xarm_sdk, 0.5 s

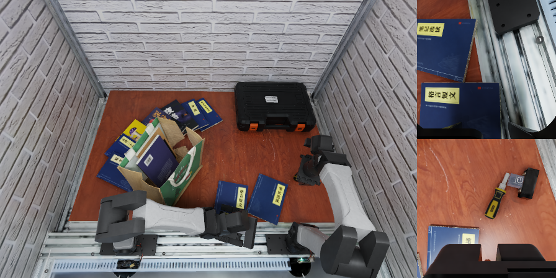R 200 -340 112, 29 -11 -95, -35 -94 0, 0. L 80 -61 32, 21 -49 -85, -92 20 -35, 71. Camera -118 25 928, 54 -1 -84, -1 -100 1
right.set_servo_cartesian([199.7, -340.2, 111.9, 179.9, -18.0, -20.7])
right.set_gripper_position(0)
left.set_servo_cartesian([79.5, -61.0, 32.3, -157.8, -24.0, -111.5])
left.set_gripper_position(816)

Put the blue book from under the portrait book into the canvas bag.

left.set_servo_cartesian([100.1, -68.4, 30.1, -140.5, -22.4, -115.6])
left.set_gripper_position(814)
